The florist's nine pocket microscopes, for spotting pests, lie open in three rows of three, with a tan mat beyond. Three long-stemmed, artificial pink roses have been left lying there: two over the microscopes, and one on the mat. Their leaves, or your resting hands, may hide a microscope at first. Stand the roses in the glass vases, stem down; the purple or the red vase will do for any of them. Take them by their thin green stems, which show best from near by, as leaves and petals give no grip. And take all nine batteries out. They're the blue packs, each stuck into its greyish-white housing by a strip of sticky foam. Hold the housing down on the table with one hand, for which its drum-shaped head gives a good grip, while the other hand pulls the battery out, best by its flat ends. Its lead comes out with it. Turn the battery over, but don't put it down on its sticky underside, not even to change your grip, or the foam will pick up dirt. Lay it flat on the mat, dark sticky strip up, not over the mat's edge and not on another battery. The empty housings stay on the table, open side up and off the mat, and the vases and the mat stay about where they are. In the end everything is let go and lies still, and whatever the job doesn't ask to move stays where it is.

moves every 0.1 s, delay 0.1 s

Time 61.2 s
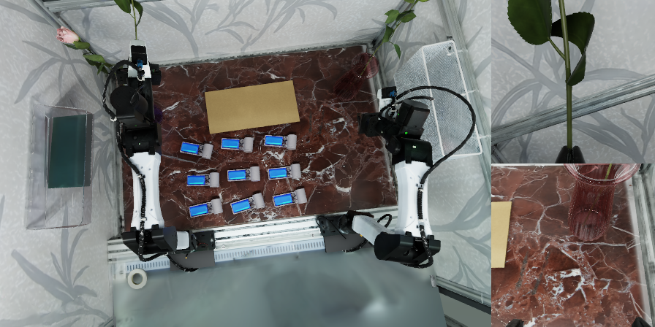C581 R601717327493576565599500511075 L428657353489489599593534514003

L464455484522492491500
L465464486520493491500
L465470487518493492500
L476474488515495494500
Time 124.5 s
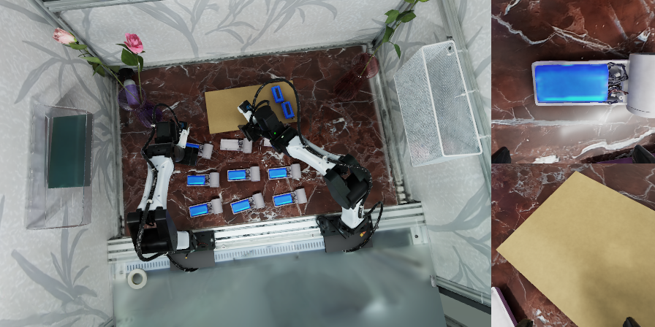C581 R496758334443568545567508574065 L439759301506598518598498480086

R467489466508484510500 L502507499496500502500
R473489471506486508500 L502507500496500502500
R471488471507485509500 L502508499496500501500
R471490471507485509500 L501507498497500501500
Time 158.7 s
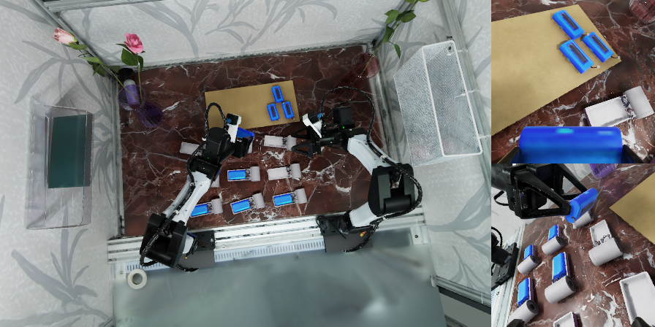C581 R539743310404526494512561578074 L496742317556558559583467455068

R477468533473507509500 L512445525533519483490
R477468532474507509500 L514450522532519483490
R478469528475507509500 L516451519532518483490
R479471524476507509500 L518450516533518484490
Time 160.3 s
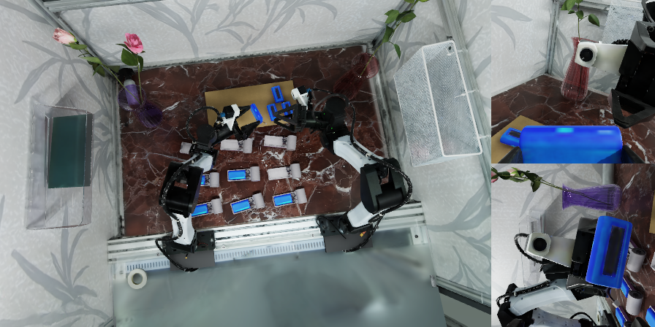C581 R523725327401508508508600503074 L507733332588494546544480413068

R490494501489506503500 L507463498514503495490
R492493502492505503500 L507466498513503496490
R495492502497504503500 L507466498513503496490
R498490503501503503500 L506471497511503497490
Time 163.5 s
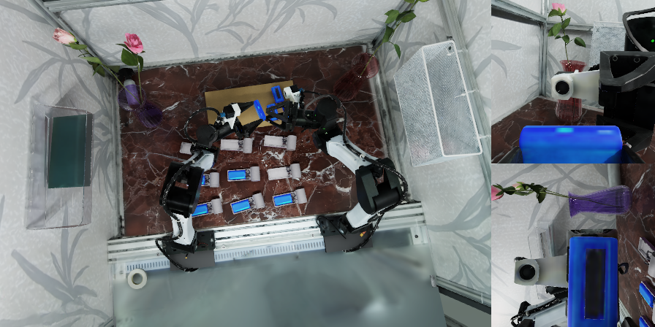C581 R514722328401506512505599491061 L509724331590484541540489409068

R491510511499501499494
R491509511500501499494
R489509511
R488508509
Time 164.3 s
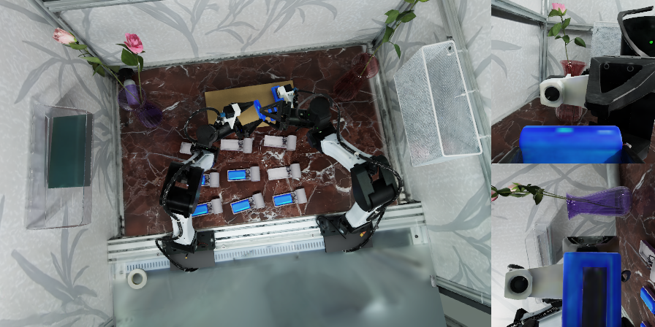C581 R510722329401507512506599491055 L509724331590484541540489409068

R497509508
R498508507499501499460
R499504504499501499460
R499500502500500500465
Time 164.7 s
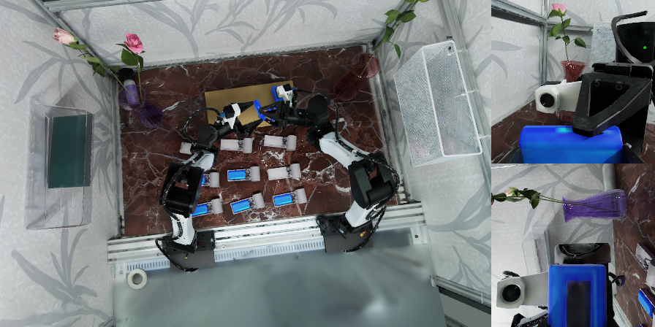C581 R509725331401508512507599490037 L509724331590484541540489409068

R499500502501500500464
R500500501501500500464
hold
hold
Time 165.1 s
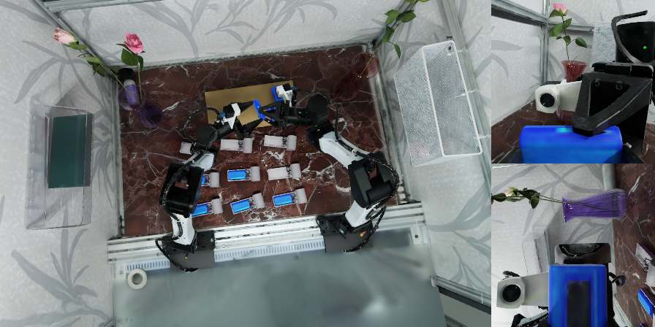C581 R509725331401508512507599489037 L509724331590484541540489409068

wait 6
L501501499500500501519
L500501499500500501519
L500501499500500500514
R500497499
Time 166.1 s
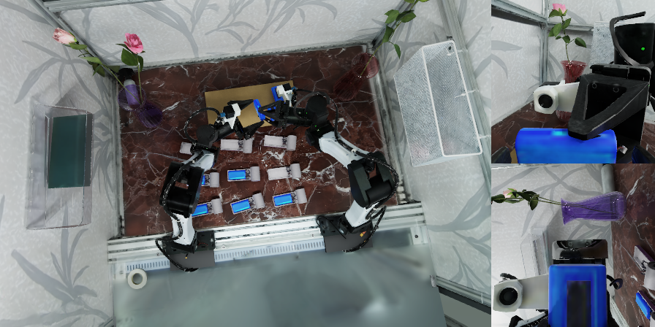C581 R509726332401508513507599491037 L509724331590484541540489409085

R500496498
R500496498
R507500501501500496490 L487504493498499501500
R513504504503500492490 L474507485497498502500
R519506506505500489490 L464509479496497503500
R516507511509500484490 L462505476493494506500
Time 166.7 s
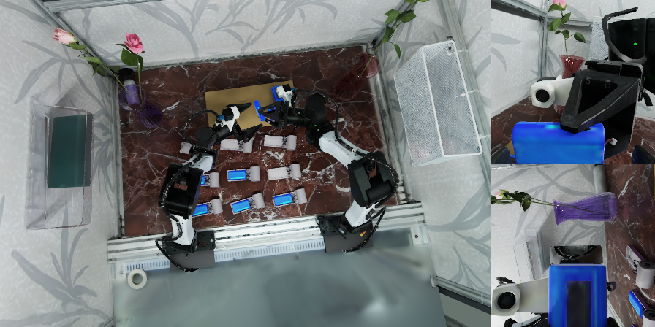C581 R509728332402512513511599490037 L508726329590486541540487409086

R512508514511499480490 L466502474490491509500
R506510514513499477490 L475504472486490512500
R505517514513499474490 L480510476483489513500
R506529513510500472490 L479521481479487514500
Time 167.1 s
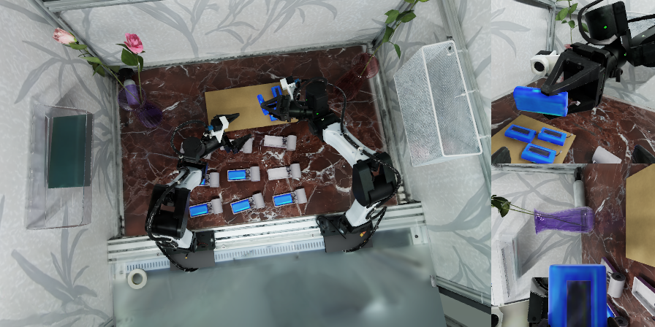C581 R512730338406528517529596501037 L497723318587496548547484413086

R506537513508500471490 L478532482475485515500
R505543512507500470490 L478537480473485516500
R505543511507499470490 L478537478473485516500
R506539512507500470490 L479538475473485516500
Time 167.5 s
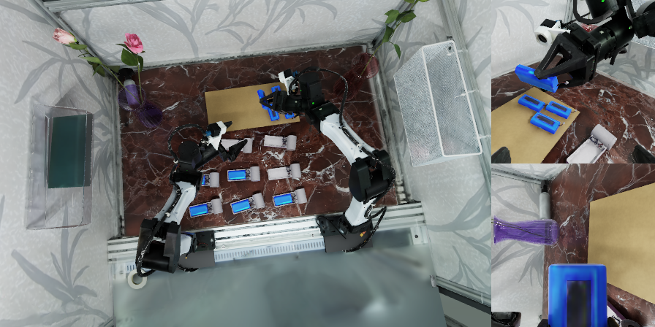C581 R513736345416549522553584512037 L492724313580515558560477423086

R506534514508500470490 L481540473472485516500
R507532514509500471490 L483542470472486516500
R507532515509500471490 L483541470472486516500
R508533514508500471490 L483539470473485516500
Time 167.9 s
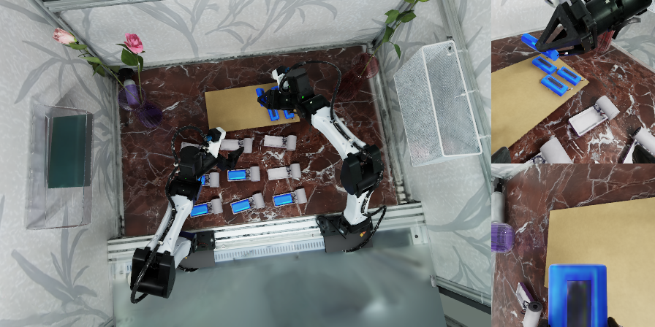C581 R513744351432568529573565520037 L488729305569537562572471437086

R509532516508501470490 L484534470474485516500
R509531516509501470490 L486528471476484516500
R510530516509501471490 L486525472477484516500
R511531517509501471490 L487525472477483515500
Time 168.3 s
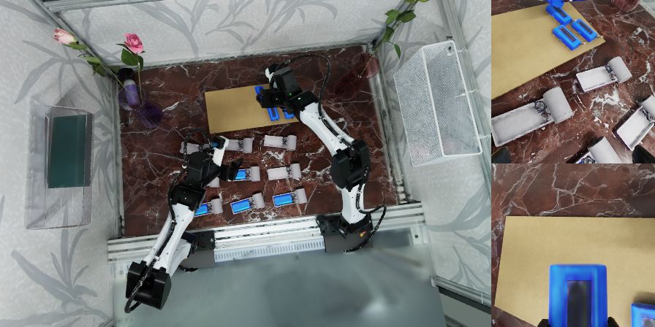C581 R513752357452580536588541525037 L486737296555560558583471452086

R511532518509502471490 L487526471477482515500
R512538518509502473490 L488526471478482515500
R513541515507502475490 L488524473480483514500
R513537512505502480490 L488521479484485512500
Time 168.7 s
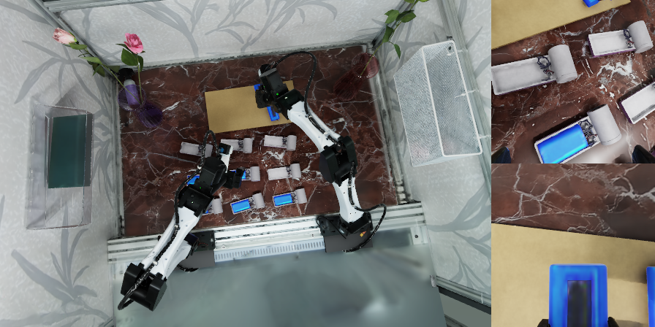C581 R513762362472585545595516529037 L487743287540577550591475466086

R511530509504502486490 L488523480484485512500
R509521506503502491490 L489521480484486512500
R505514505503501495490 L491519481485487511500
R502511504503501497490 L491513487489489509500
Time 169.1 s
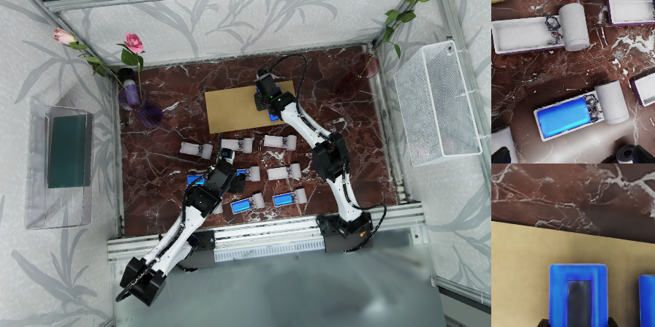C581 R516771365484587547596502528037 L487748280528587542596480478086

R502511501 L491512488491490508500
R502511499 L491511489492491508500
R503512497499501497490 L492510490492492508500
R503512496498501497490 L493510490492493507500
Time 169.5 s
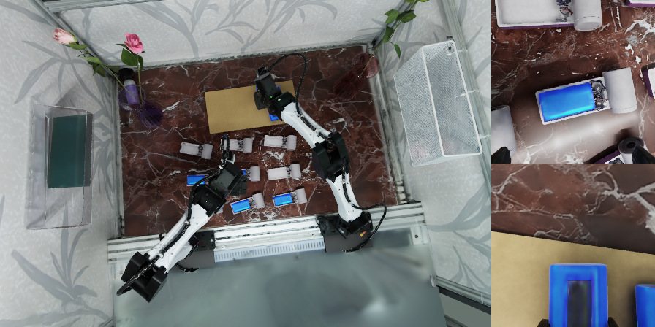C581 R516770366484585550596501528037 L486751277520591536598484486086

R503512496498501497490 L493509490492493507500
R503511496 L493509490493493507500
R502507497 L493508490493494507500
R502504498 L492507493495494506500
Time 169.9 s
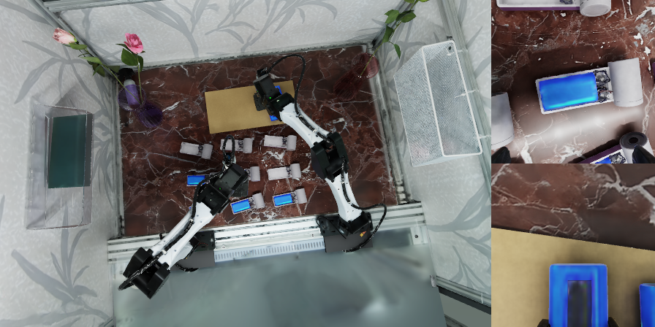C581 R516773366486586549596499528037 L487752275516593532599486490086

R502502499 L492505495496495505500
R501501498 L492504497497496505500
R501501498 L492504498497497505500
R501501498 L493503498497498505500
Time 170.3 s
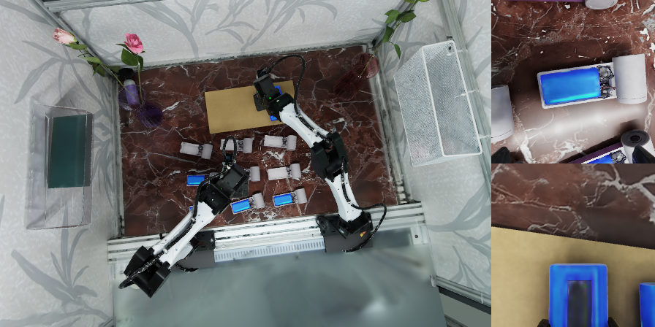C581 R516773366487586549596499528037 L486753274514594530599487493086

R501501499 L493503498498498504500
L494503498498498504500
L495502498499498503500
L497502499
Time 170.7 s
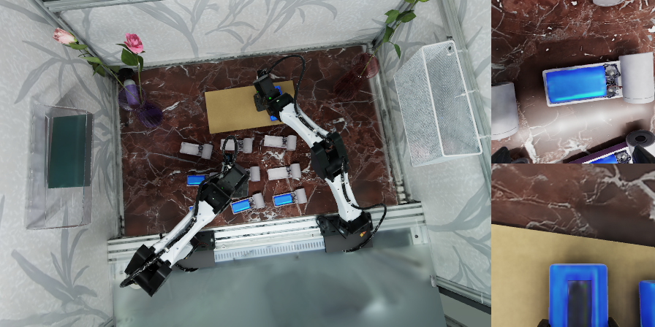C581 R517773365487586549596498528037 L485754273511595529599490494086

hold
hold
hold
hold
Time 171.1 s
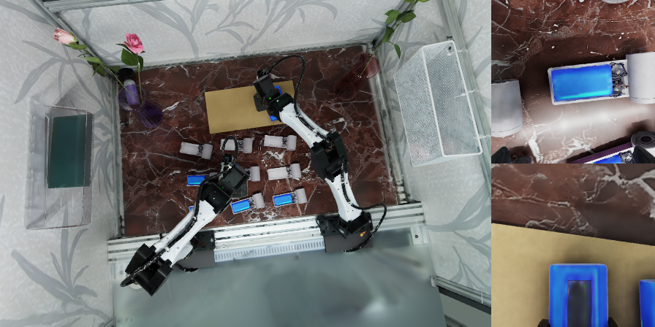C581 R517774365487587548596498528037 L484754273509595529600492496086

R500499500500500501514 L502501500499500500500
R500499500500500501514 L503503501498499500500
R500495500500500501513 L504505501497499501500
R500491500 L504506500497498502500
R500479499 L504506499497498502500
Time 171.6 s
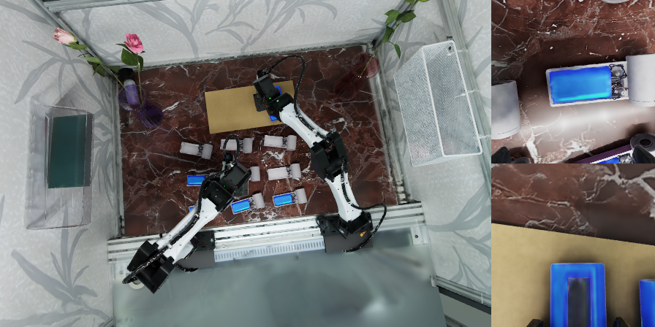C581 R517774365487587548596499528050 L485755274508596527600493496086

R500466498 L503506498497498502500
R499453493502495503500 L502505499497498502500
R497441487505491505500 L501505499497498501500
R497437482505488507500 L501504499497498501500
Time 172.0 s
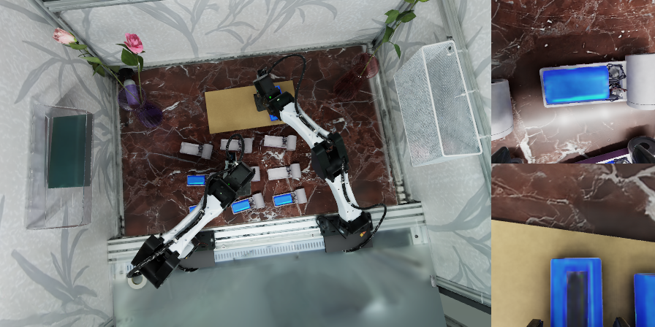C581 R517771364488588547596498528050 L487757274506597525600494498086

R495441474507483509500 L501505499497498501500
R492451468509479511500 L502506499497498502500
R492467474508482509500 L502505498497499502500
R488474474509481510507 L502505498497498502500
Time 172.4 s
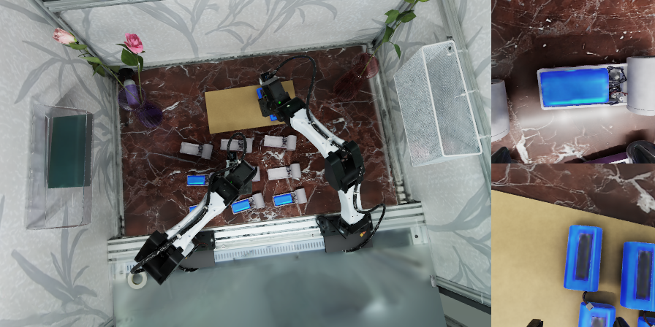C581 R519760354478586546592502540050 L488758274504597523600495500086

R485477472511480512507 L501505498497498502500
R488479472509482511500 L500504498497498501500
R486474472511480512500 L500505498497498502500
R483470472513479515500 L500505498497498502500
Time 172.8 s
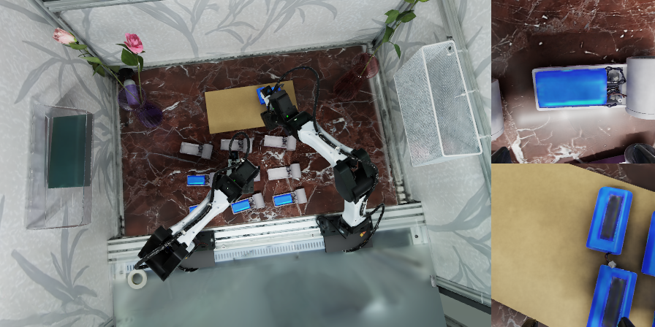C581 R520761343467584544585506552056 L489759274503598521600497501086

R486473475511481513500 L501505498497499502500
R485474471511480513508 L500505497497499502500
R484474469512478514508 L500505497496498502500
R487477471510481512500 L500505497497498502500
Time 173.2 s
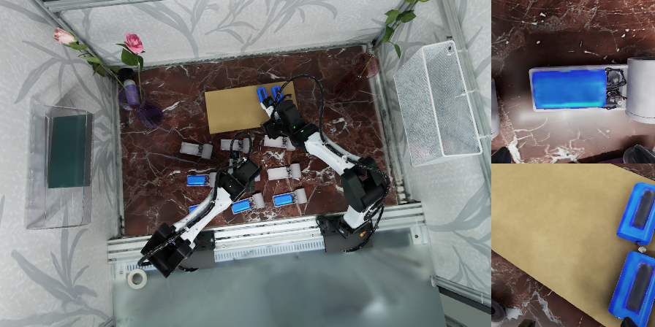C581 R519760334454578542576510565062 L490760275501598519600498503086

R486476468511479512500 L499504497497499501500
R485475466512478514500 L498503496
R488478469511481512500 L498502497
R488478466511480513507 L498502496
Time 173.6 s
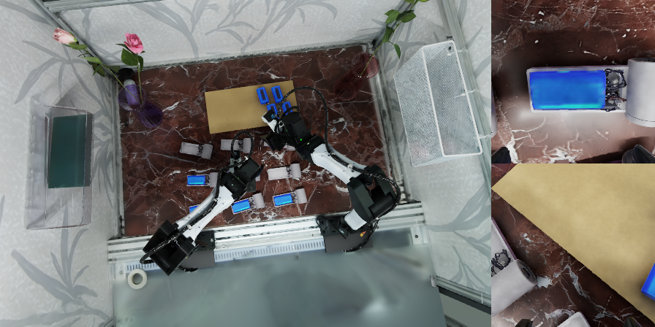C581 R519761323442573537564512576063 L490761275500598518600499504086

R487477465512478514507 L498502497
R489478468510481512500 L498502497
R488478465510479513500 L498502497
R488478462511478514500 L499501498
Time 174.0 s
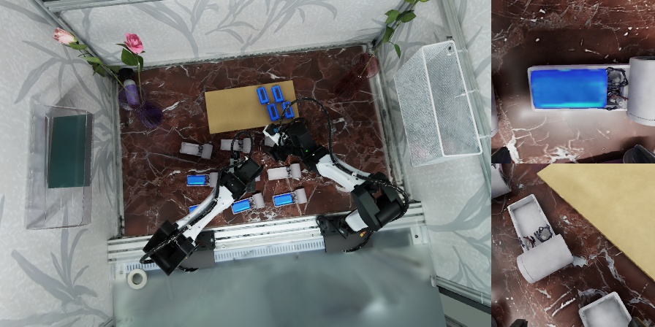C581 R518761313432567531551513585070 L490761274500599517600499504086

R490480466510480512500 L499501498
R489483463510479512506
R488483461512477514506
R490485467510480512500
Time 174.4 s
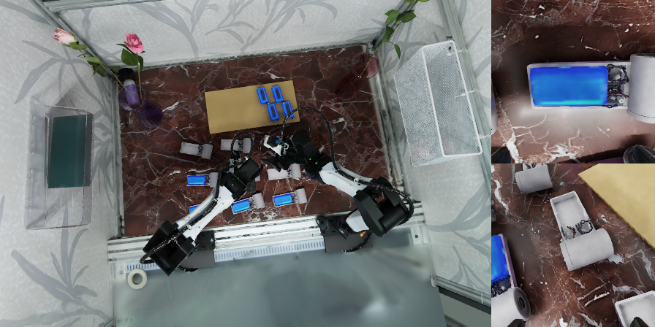C581 R517760304424561523538512592073 L490761274500599516600499504086

R489488468510480512500
R486487473510481513500
R488492471510481513500
R490494478507485510500
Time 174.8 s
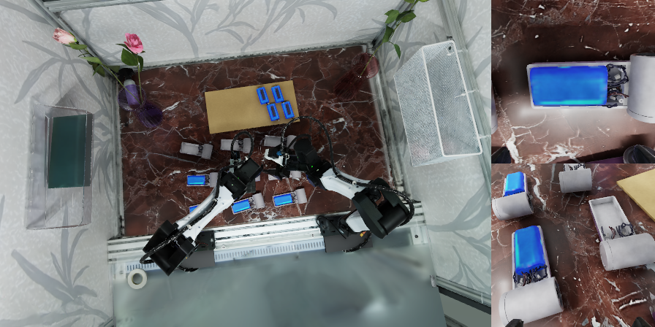C581 R515761294416553513521508597075 L490761274500599516600499504086

R491497482506486509500
R491497484506487508500
R492499483505487507500
R493500482504488506500
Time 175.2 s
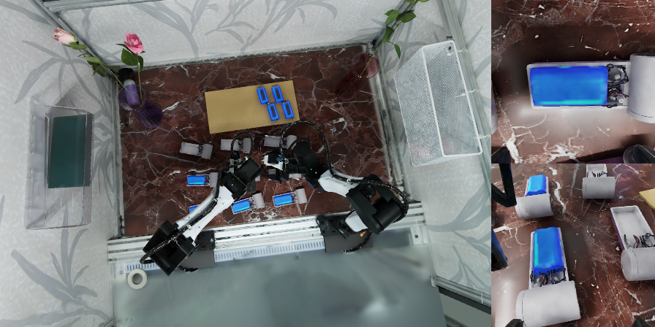C581 R514762290413548508512506599075 L490761274500599516600499504086

R494498484504489506500
R495498484504490506500
R495499485504490506500
R495500485504490506500
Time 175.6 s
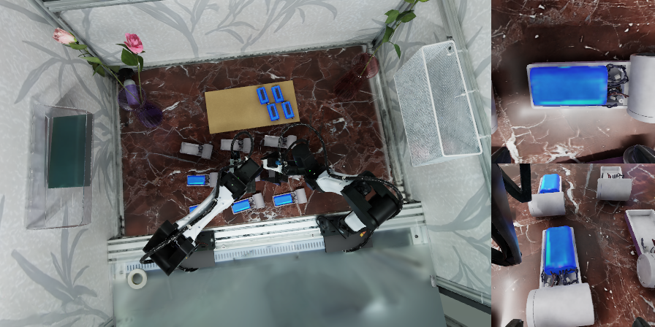C581 R512764287411546503505504600075 L490761274500599516600499504086

R496498487503492505500
R497496489503493505500
R498494491502494504500
R498494492502495504500
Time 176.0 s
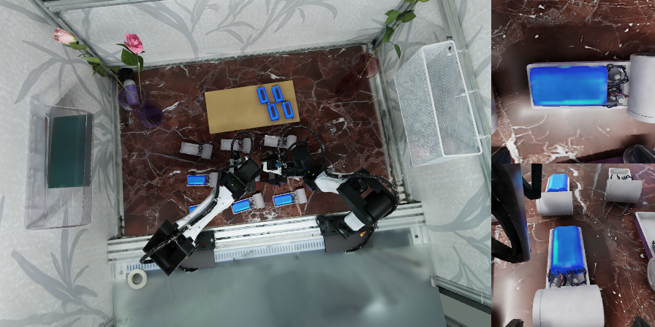C581 R511765286410544500502502600075 L490761274500599516600499504086

R499495491501495503500
R499496492501495503500
R499497493501496502500
R499497495501497502500
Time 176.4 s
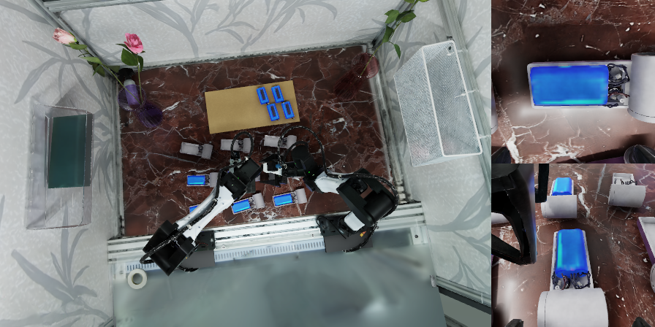C581 R511765285409542499499501600075 L490761274500599516600499504086

R500498497
hold
hold
hold
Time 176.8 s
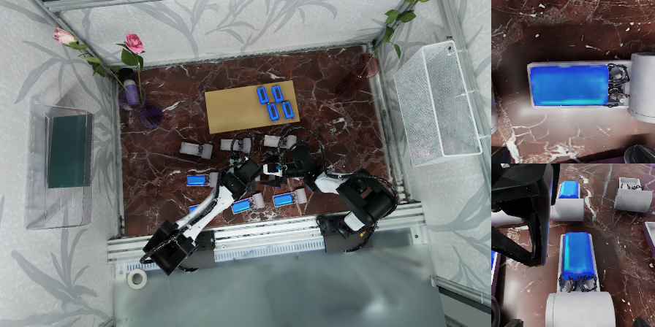C581 R511764283409541496496501600075 L490761274500599516600499504086

hold
R497504501 L499506511500499501500
R495506502 L498511520
R494508502 L498512524
R493510503499500499500 L501509526
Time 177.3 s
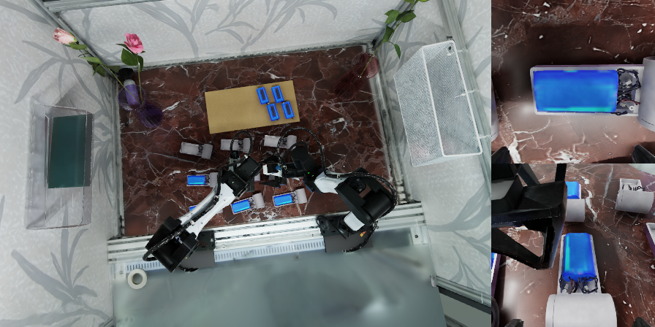C581 R510765283409541496496500600075 L488765275497599513600502505086

R492508505 L506504525504500497500
R490506506 L508503524505500496500
R490504506 L508504519504500497500
R491502507 L507504515504501497500
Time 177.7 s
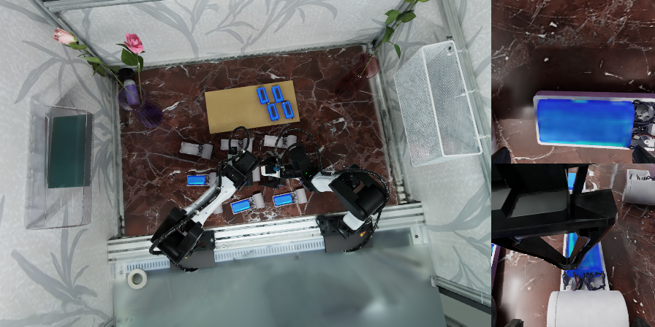C581 R509768282409542494494502600075 L487769279497599513600503506086

R492502508 L507503512503501497500
R492502508 L505504510503501498500
R492503508 L503506508
R492503508 L502508506
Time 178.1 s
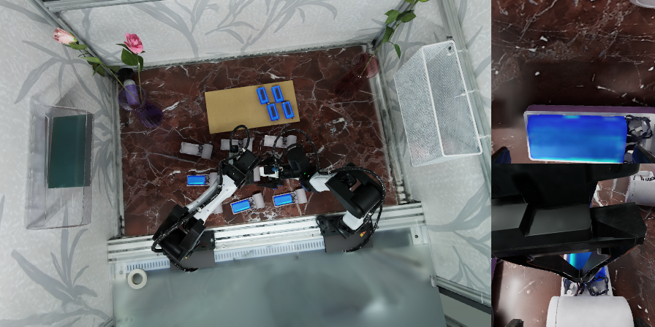C581 R508769282409541493493501600075 L488770281498599515600501505086

R493502509 L501507504
R494500509501503500500 L501504504
R495500509501503500500 L501502504
R496500508 L501502504
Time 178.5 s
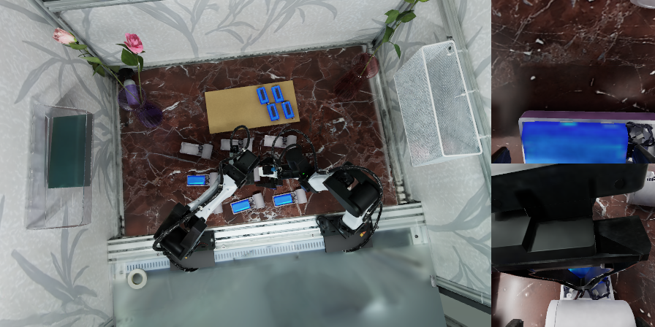C581 R507770282409541493493501600075 L489772281499599515600501505086

R496501508500503499500 L501502504
R496501508 L501502504
R497501506 L500502503
R499502503 L500502503
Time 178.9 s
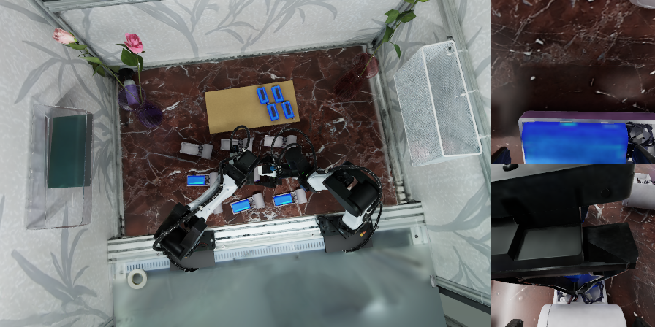C581 R506770283409540495494500600075 L489772281499599515600501505086

R500502501 L500502502
L500502502
L500502502
L500502502
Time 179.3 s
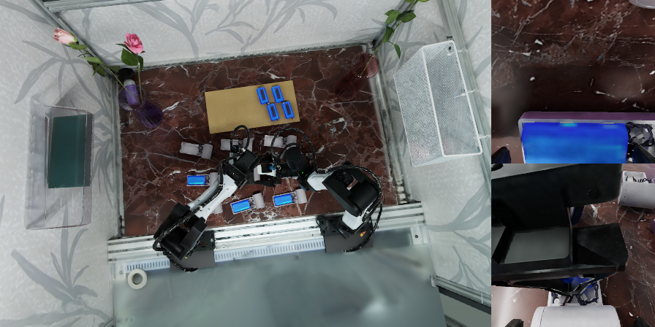C581 R506770284409541496496500600075 L489772281499599515600501505086

R501502499 L500501502
L500502502
L500502502
L500502502
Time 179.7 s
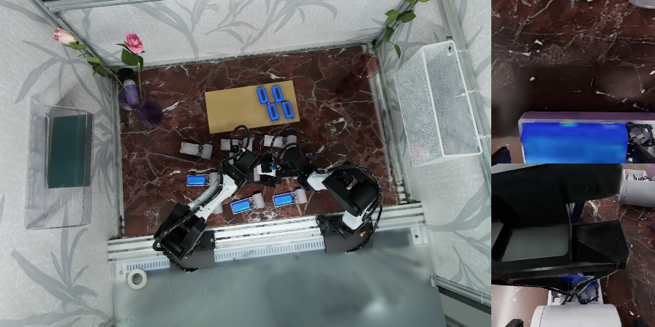C581 R506770284409541496496501600075 L489772281499599515600501504086

L500502502
L500502502
R500499500500500501460 L500502502501499500469
R500499500500500501460 L500502502501499500469
R500499500500500501460 L498501501500499501483
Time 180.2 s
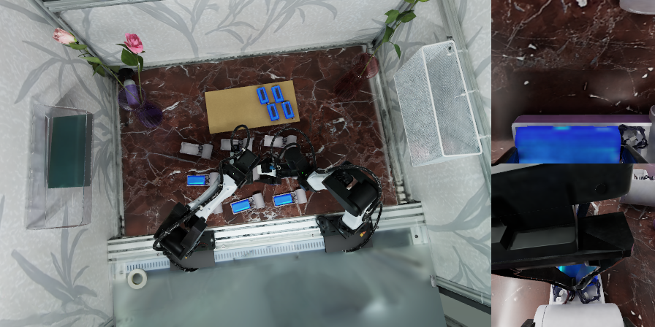C581 R506770284409541496496501600056 L489772282500599516600499504070

R500499500500500501460 L498501499500499501488
R500499500500500501460 L498501499500499501488
R500499500500500501460 L498501499500499501488
L498495499
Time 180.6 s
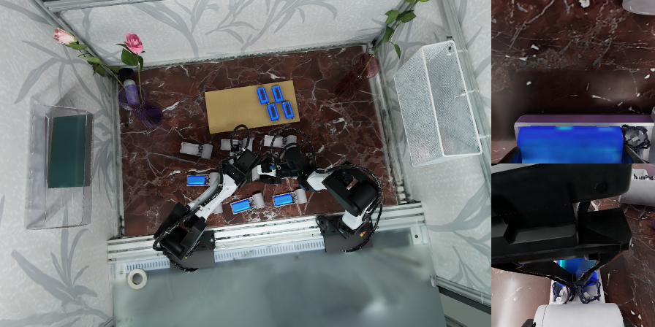C581 R506770284409541496496501600056 L489772282500599516600499504068

L498488499
L496479499
L496470500
L491457501501500500490
L487446502502500499490
R502504499 L488449502503501498490
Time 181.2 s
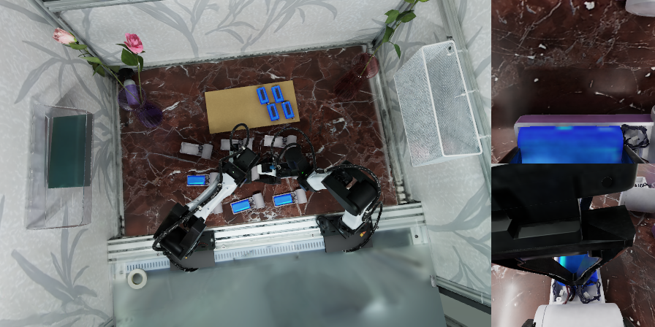C581 R505769284408539495495500600056 L488768282499599515600501505068

R503506499499500497490 L490450510509504495490
R502504499 L496454517514509491490
R501501499501500499519 L502458524518512489490
R500499500501500500519 L507461526520513487490
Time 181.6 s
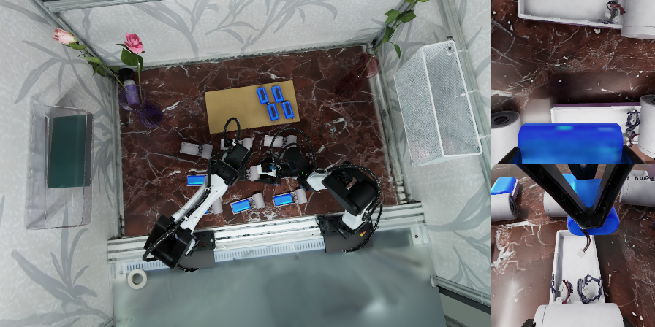C581 R506770284409541495495502600056 L484758286502598521600497503068

R508487501501500500518 L512466527520514486490
R517474502 L514468528520515485490
R521462507496501502500 L515466530521515485490
R522455514492502504500 L517462530523515484490
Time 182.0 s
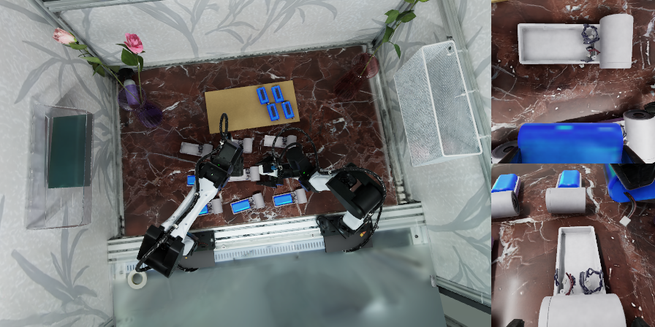C581 R509767284409542496497502600074 L484753293514593533599488492068

R515470508490500503500 L517464524520512486490
R511476510484501503500 L518462525521513486490
R507474515479502505500 L518460527522513485490
R507468522476504507500 L517458530524514483490
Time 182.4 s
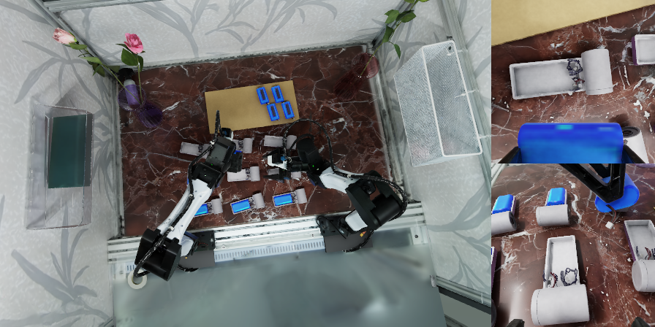C581 R515760289409540497502510599074 L485750299526587543596481481068

R508464527475505508500 L517454532525515482490
R507465525474504509500 L519451533527516482490
R507467523473504509500 L521448533528517482490
R507469523472504508500 L522449532529518482490
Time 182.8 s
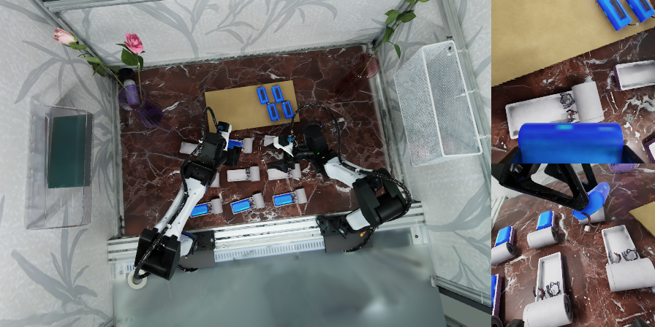C581 R518752299406534498509531595074 L486746307539576552591473470068

R508471524471504508500 L522450531528518483490
R508472525470504508500 L522453530528518483490
R508472525470505508500 L521454529527518483490
R508472525471505508500 L522454526528518483490
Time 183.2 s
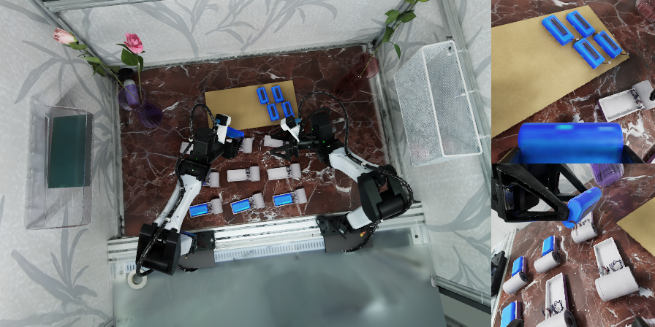C581 R521744309404527498513555583074 L488741316554560559583468455068

R508471526471505508500 L523452524529518483490
R508471527472504508500 L525452521530518484490
R507470527473505508500 L526451518530518484490
R504471523474505508500 L526452515530517484490
